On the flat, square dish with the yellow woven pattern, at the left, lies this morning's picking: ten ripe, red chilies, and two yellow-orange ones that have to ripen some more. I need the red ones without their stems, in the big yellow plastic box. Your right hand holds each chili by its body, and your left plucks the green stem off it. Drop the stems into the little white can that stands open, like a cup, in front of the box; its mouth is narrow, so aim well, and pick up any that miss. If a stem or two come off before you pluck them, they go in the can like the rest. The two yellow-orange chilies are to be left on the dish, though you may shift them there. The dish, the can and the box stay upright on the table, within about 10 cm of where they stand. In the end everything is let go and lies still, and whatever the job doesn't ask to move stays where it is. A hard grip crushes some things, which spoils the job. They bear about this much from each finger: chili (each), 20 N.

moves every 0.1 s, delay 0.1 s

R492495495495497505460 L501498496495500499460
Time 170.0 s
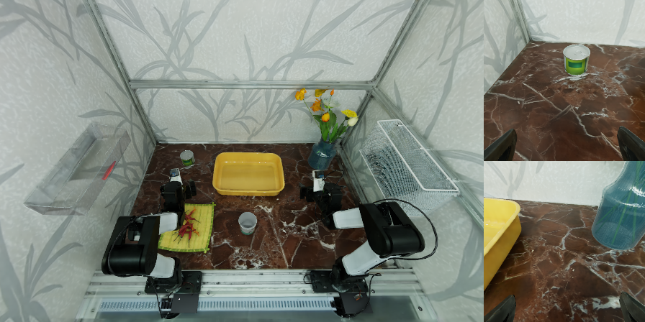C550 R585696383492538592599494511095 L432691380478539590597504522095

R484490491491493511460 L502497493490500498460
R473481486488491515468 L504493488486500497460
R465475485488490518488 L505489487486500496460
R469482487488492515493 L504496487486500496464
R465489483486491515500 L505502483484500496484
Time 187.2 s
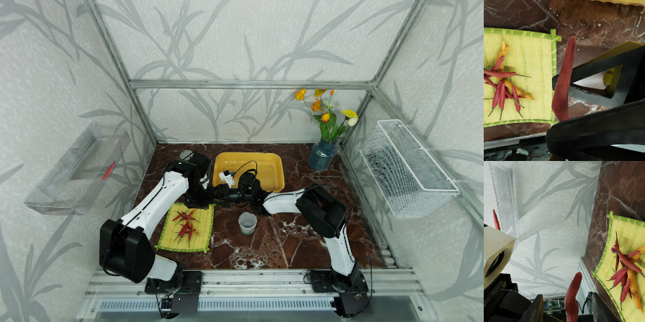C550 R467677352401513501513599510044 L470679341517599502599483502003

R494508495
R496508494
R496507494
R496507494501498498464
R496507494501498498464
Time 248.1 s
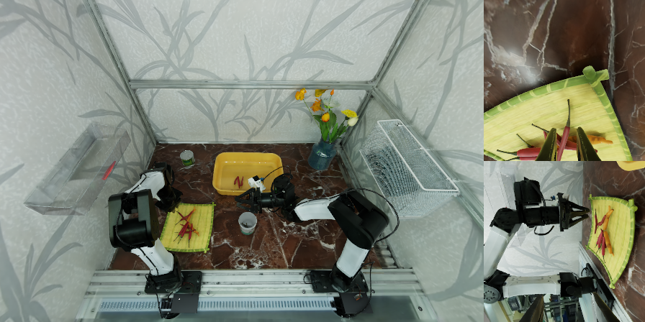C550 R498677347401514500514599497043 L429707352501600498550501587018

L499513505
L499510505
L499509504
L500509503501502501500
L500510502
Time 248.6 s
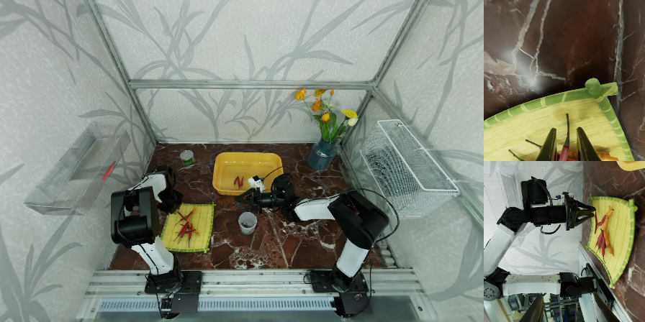C550 R498677347401514500514599497043 L429712353501600499550500587018

L500510502
L500507502
L500504502
L500502502
hold
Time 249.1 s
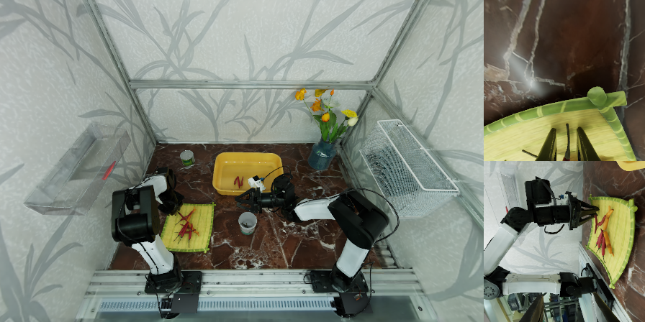C550 R498677347401514500514599497043 L429715353501600500551500586018

hold
hold
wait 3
L499500500500500500495
L499500500500500500495
L499500500500500500495
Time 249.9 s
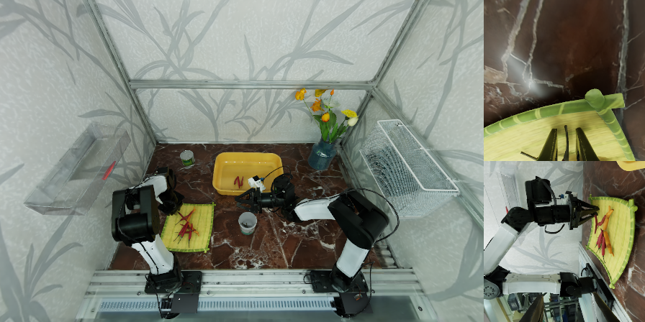C550 R498677347401514500514599497043 L428715353501600500551500586015

L500500500500501500495
L499500500500500500495
L500500499499500500495
L500500499499500500495
L500500499499500500495
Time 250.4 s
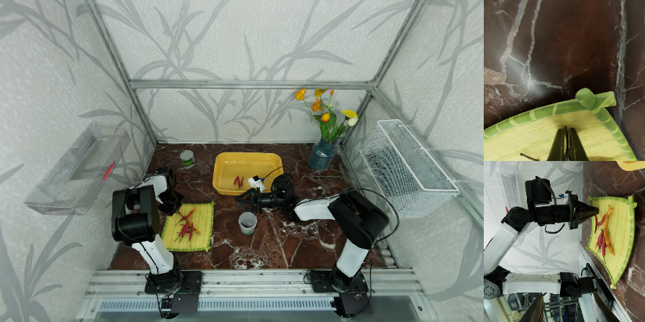C550 R498677347401514500514599497043 L428715354501600500551499586004

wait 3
L500494499500500500508
L501489499
L501474499
L500459500
L506449502505507501500
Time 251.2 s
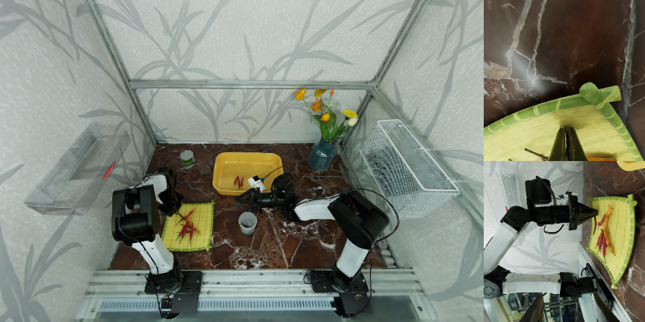C550 R498677347401514500514599497043 L429713352501600497552502586003

L513446500508514500500
L522453492508520500500
L528458490508523499500
L533463490508524498500
L535465491509524498500
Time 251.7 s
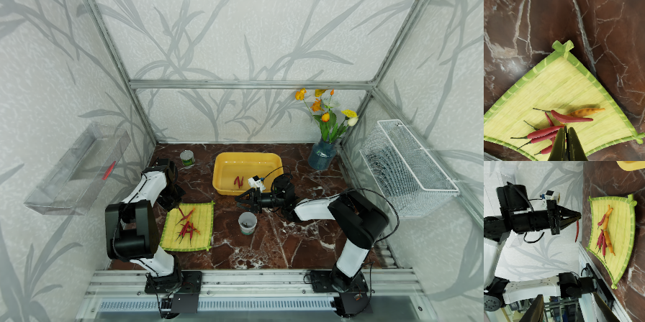C550 R498677347401514500514599497043 L434697351500600504567497574003

L539469491509524497500
L540472491510523497500
L542475490510523496500
L542478489510523496500
L542482488509522496500
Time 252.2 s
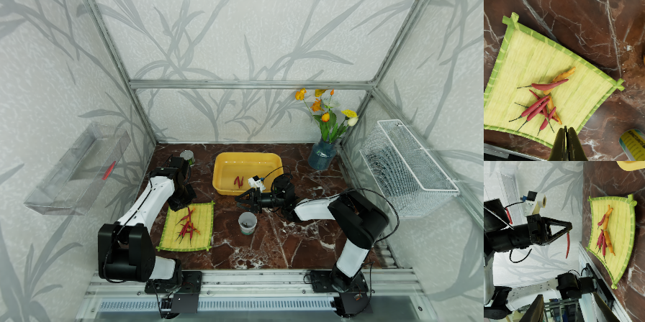C550 R498677347401514500514599497043 L449687348502599514587491549003

L538485488508520496500
L530489491507515496500
L525491493506513496500
L522492495506512496500
L521492496506512496500
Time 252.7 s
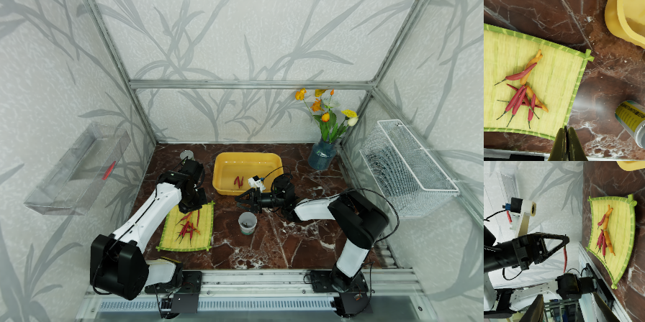C550 R498677347401514500514599497043 L461683344507598519596488527003

L519492497506510496500
L515492497506508496500
L514493498506509496500
L513493499507510496500
L515493500508511495500
